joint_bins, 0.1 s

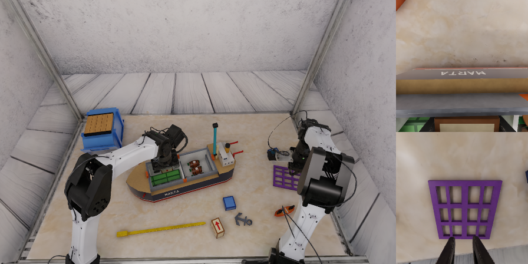R joints -21 114 89 -65 1 -96, 349 -441 67, 0 0 -100, 96 -27 0, 24. L joints -36 118 94 -54 -12 -50, 380 78 70, 29 6 -96, 27 -96 2, 50. Camera -136 -49 865, 66 -1 -75, -2 -100 -1

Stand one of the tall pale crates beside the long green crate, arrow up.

128 128 128 128 128 128 64 128 129 128 128 128 128 106
